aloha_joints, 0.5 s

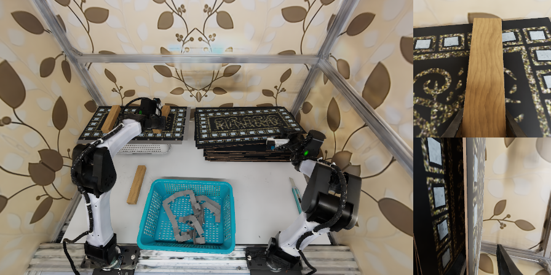R joints -24 103 57 29 -38 -101, 487 -407 185, 94 26 -24, 24 5 97, 31. L joints -12 124 107 -30 -6 -5, 575 193 157, 69 -6 -72, -10 -100 -1, 36. Camera -56 -58 798, 64 1 -77, 1 -100 -1
[-0.214, 2.162, 1.860, -0.517, -0.107, -0.084, 0.39, -0.420, 1.804, 0.994, 0.504, -0.662, -1.757, 0.33]

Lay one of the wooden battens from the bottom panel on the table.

[-0.115, 1.573, 1.246, -0.483, -0.060, -0.047, 0.21, -0.326, 1.793, 1.294, -0.263, -0.350, -1.880, 0.47]
